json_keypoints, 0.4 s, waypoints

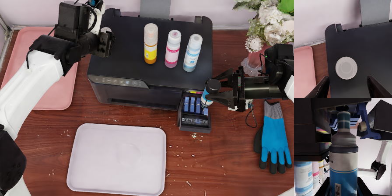R 332 -176 221, 14 92 -36, -99 16 2, 36. L 512 130 232, 73 -25 -64, -33 -95 0, 60. Camera -4 1 830, 46 -1 -89, -1 -100 0
{"right": {"points": [314.9, -287.4, 264.0, 359.2, -180.8, 220.8, 304.0, -172.1, 221.9]}, "left": {"points": [424.9, 160.2, 308.6, 498.9, 92.1, 231.8, 525.0, 167.9, 231.7]}}

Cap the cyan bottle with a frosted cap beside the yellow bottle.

{"right": {"points": [315.3, -288.1, 240.4, 351.9, -180.2, 197.8, 312.6, -173.9, 198.4]}, "left": {"points": [454.7, 153.7, 280.6, 532.1, 91.3, 205.1, 554.1, 156.3, 205.1]}}
